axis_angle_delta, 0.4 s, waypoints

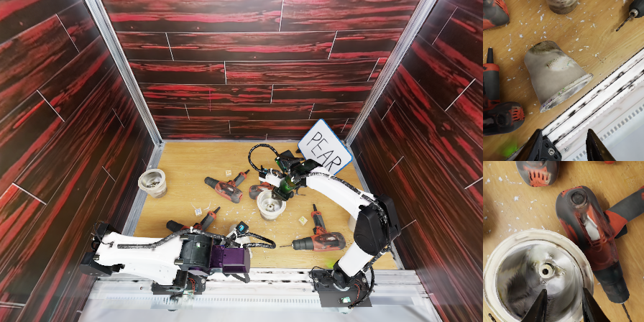R 304 -79 135, 16 31 -94, 87 -49 -2, 34. L 60 105 181, 39 -24 -89, -64 -76 -8, 40. Camera -134 62 897, 63 0 -78, 0 -100 -1

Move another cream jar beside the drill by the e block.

right position: 1.0 0.8 -2.4; rotation: -0.77 -0.57 -0.29 1.3; gripper: 3.4
left position: -0.5 2.0 -3.5; rotation: -0.19 -0.42 0.89 23.0; gripper: 4.1
